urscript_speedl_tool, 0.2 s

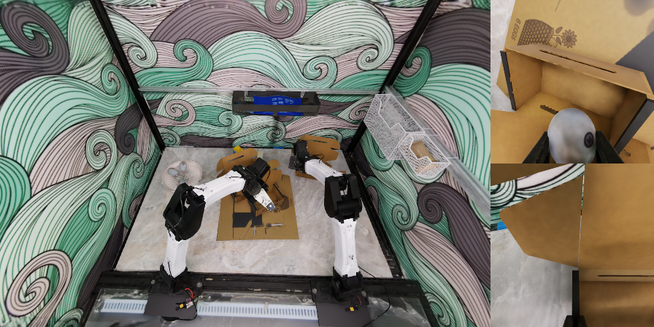R 281 820 706, 17 75 64, 97 -1 -26, 6. L 61 785 490, 30 92 25, -74 39 -55, 40. Camera 882, -1 76 65, 100 1 0

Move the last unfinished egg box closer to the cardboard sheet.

speedl(in_tool([0.000, 0.000, 0.000, 0.00, 0.00, 0.00]), a=5) # right
rq_move(252) # right
speedl(in_tool([-0.003, -0.040, 0.055, -0.07, 0.08, 0.18]), a=5) # left
rq_move(158) # left
